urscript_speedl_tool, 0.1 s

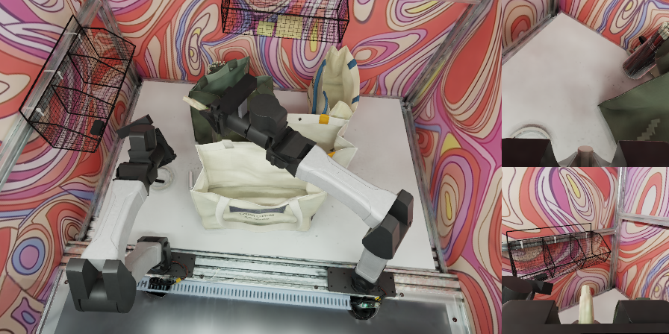R -104 580 470, -82 3 58, 58 0 82, 15. L -244 795 482, -5 60 80, 90 -32 29, 15. Camera 961, 1 88 48, 100 -1 0

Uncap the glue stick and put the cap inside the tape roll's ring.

speedl(in_tool([0.000, 0.000, 0.000, 0.00, 0.00, 0.00]), a=5) # right
rq_move(255) # right
speedl(in_tool([-0.027, -0.084, 0.056, 0.09, -0.23, 0.43]), a=5) # left
rq_move(255) # left
